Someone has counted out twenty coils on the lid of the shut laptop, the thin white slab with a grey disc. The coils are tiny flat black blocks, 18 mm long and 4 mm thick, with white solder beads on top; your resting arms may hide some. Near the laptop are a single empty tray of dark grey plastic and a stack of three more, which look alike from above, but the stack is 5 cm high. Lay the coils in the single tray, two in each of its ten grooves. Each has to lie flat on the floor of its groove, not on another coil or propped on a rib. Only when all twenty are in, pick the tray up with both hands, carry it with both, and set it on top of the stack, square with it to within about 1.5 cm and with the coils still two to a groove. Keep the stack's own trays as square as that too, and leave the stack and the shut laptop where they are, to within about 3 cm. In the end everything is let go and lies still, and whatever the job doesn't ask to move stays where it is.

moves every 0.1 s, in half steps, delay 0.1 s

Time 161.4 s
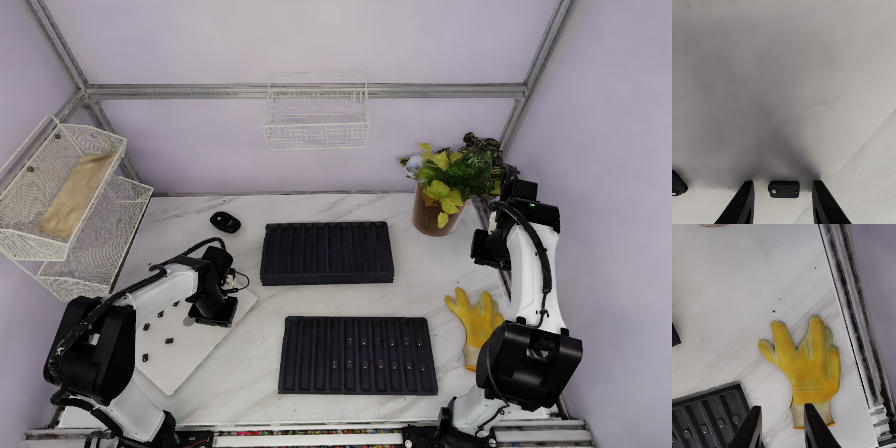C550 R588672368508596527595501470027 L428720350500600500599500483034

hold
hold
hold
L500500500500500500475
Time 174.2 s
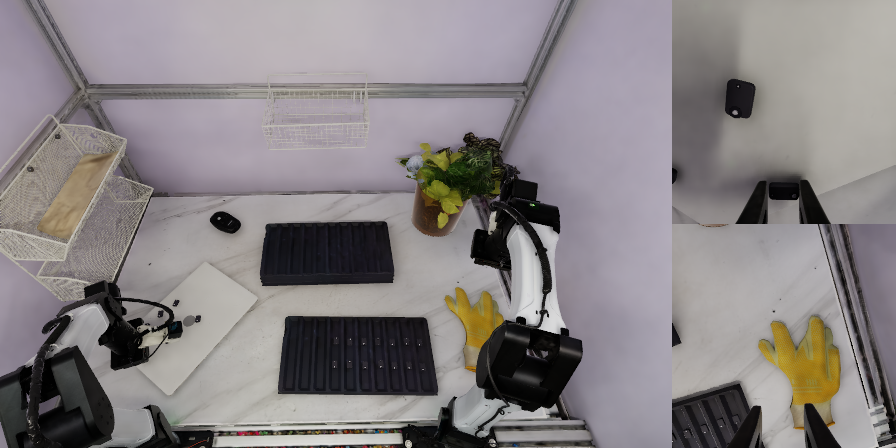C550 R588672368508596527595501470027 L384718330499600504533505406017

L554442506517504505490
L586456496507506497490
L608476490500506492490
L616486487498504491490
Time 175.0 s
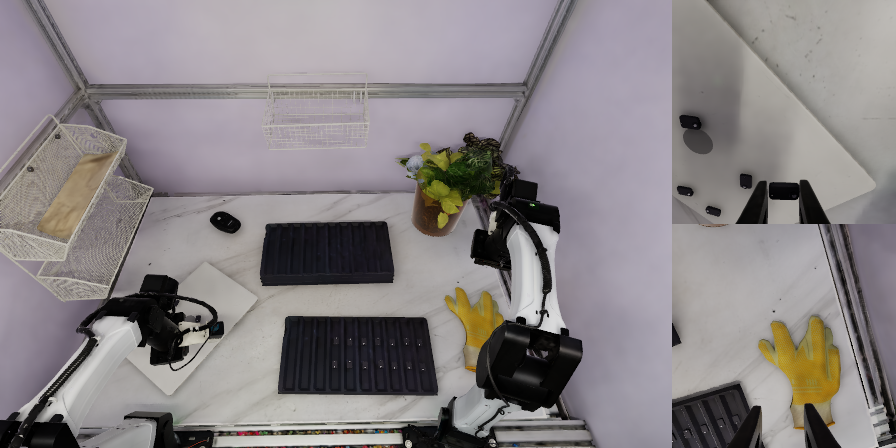C550 R588672368508596527595501470027 L414709330502599512517512402017

L617490494497494493490
L626488499497494493490
L638490502497496493490
L646490501499496494490
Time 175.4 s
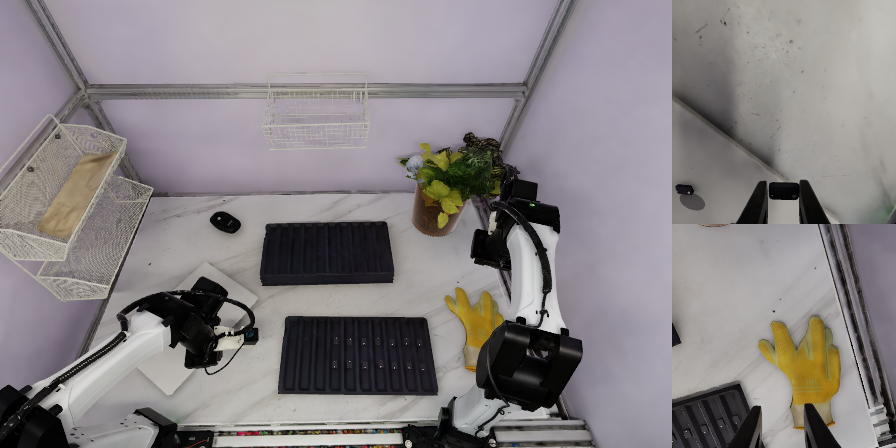C550 R588672368508596527595501470027 L434708327505600507510507401017

L658494503501498494490
L664496506503498493490
L665502511506498491490
L663506510506500491490
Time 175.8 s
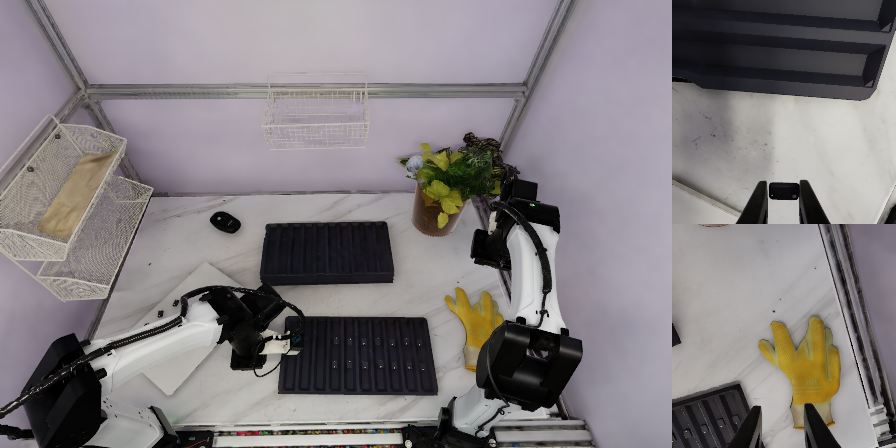C550 R588672368508596527595501470027 L459709325505600503503503400017

L651510510505500493490
L641514508505502493490
L613516507503500494490
L591516505502500498490
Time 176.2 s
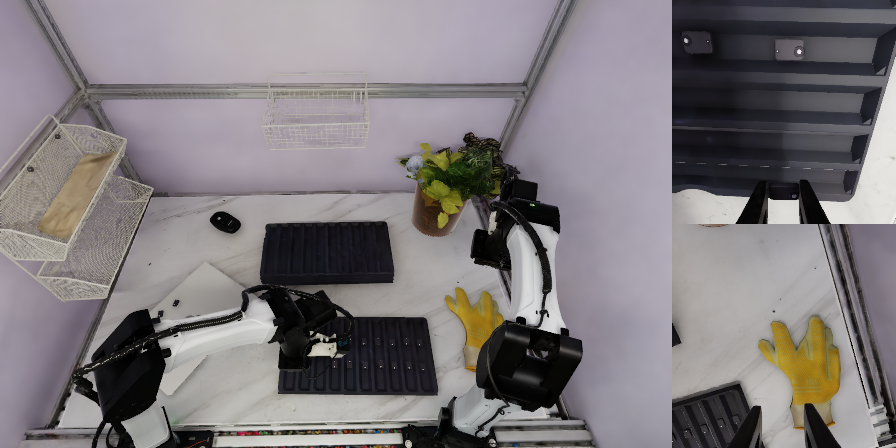C550 R588672368508596527595501470027 L482712326506600503498503400017

L558512505
L538508501502500500490
L516504499
L512500502
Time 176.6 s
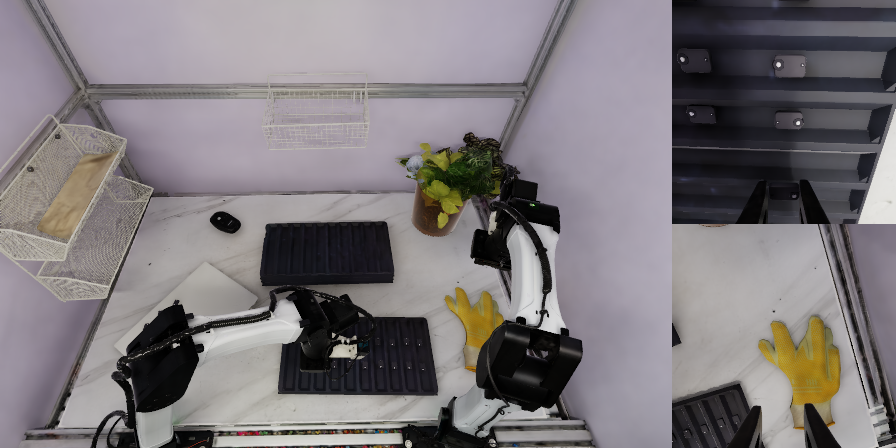C550 R588672368508596527595501470027 L491715326506600502498502400017

L510498502
L508498501
L508498501
L508498501
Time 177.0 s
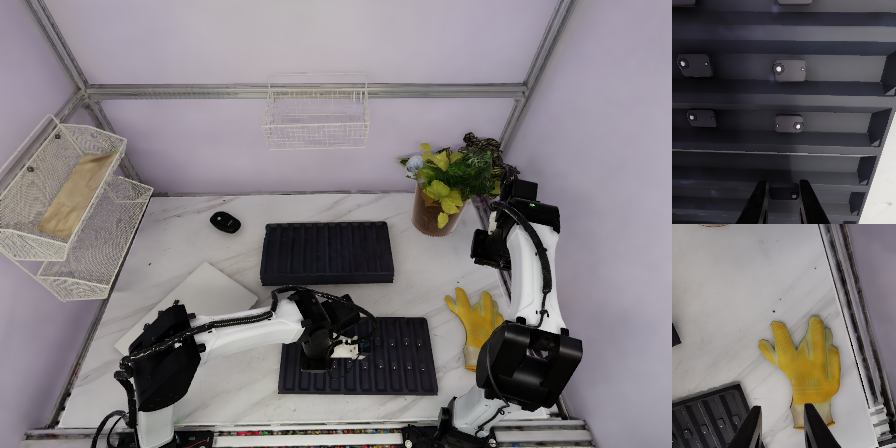C550 R588672368508596527595501470027 L492715326506600502498502400017

L508498501
L506500501
L502500502
hold
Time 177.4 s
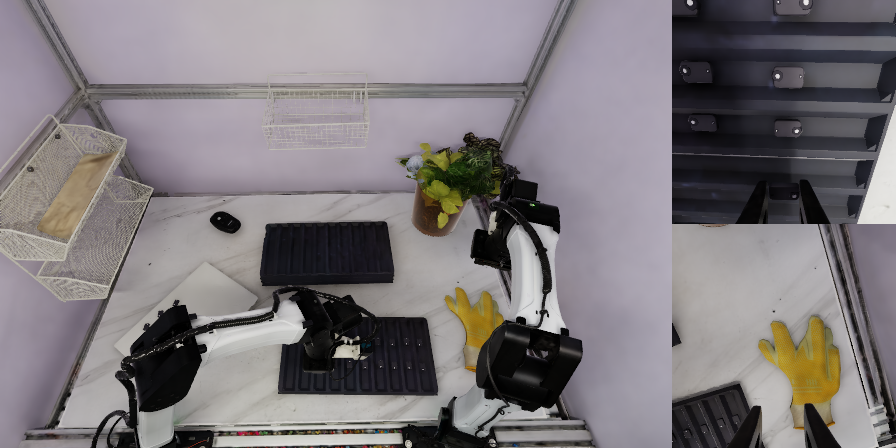C550 R588672368508596527595501470027 L493715326506600503498503400017

hold
hold
hold
hold
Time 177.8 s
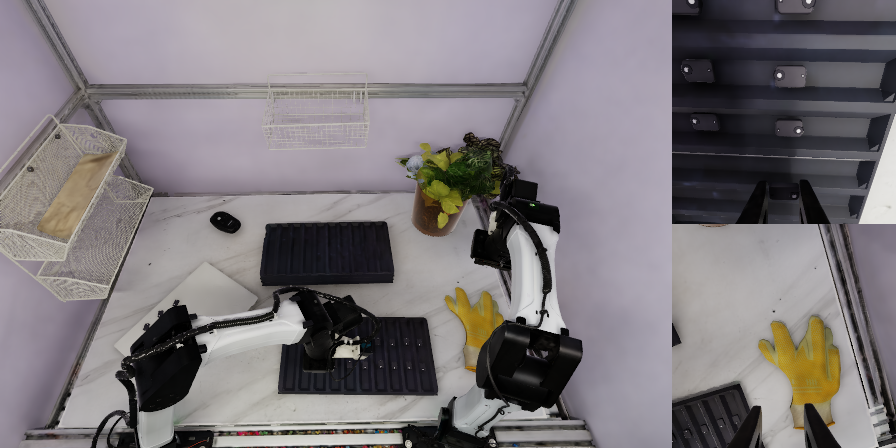C550 R588672368508596527595501470027 L493715326506600503498503400017

L498514500498500502490
L496526499497500506490
L494536499494500509490
L492538499494500509490
L494528499497500506490
L496516499497500504490
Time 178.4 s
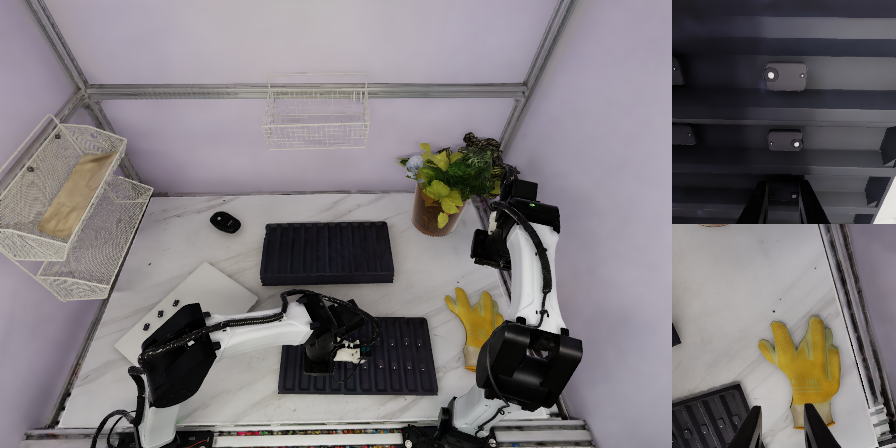C550 R588672368508596527595501470027 L491720325500600500498500400017

L498506502
L498506502
L500502502500500500514
L500500502500500498511
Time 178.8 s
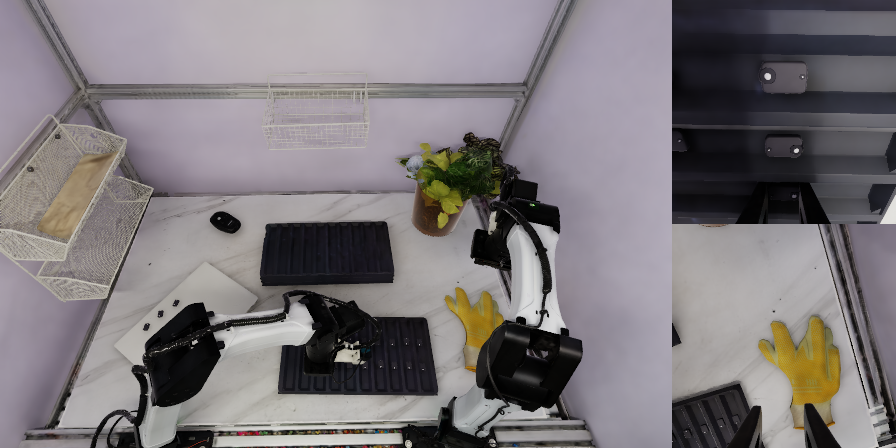C550 R588672368508596527595501470027 L491721325500600500498500400018

L505476505503500493509
L511450508507500485500
L501422514512500478506
L494396521515500472506
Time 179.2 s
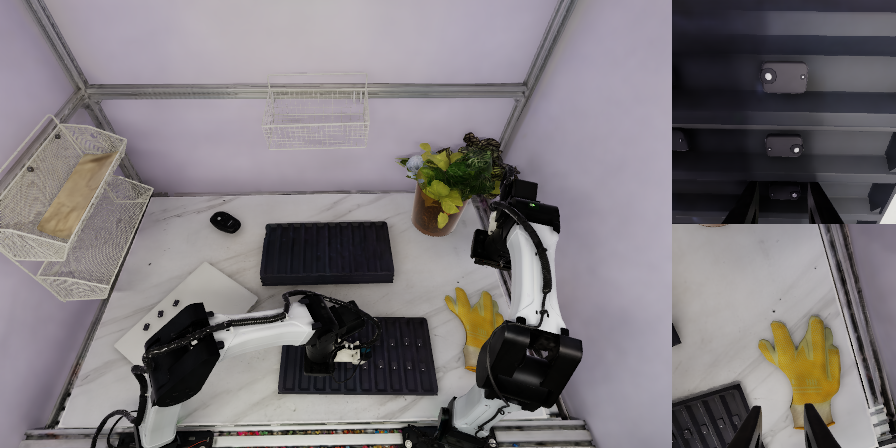C550 R588672368508596527595501470027 L492720326501600501498501400029

L451398533517504477500
L402422543512506488500
L356464552507510503500
L337488555506514511500
